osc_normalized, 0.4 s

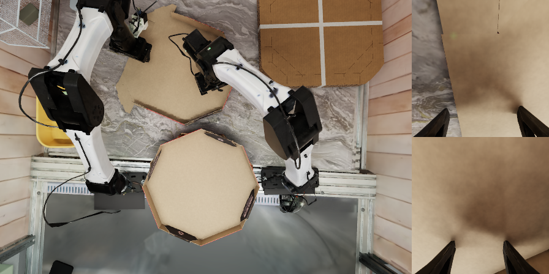R 337 -40 16, -1 -1 -100, 36 -93 0, 59. L 454 228 14, -3 -2 -100, -41 -91 3, 79. Camera 139 -13 739, 2 0 -100, -3 -100 0

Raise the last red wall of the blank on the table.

[0.007, 0.027, -0.034, 0.000, 0.000, 0.000, -0.30, 0.026, -0.014, -0.004, 0.027, -0.016, 0.013, -0.43]
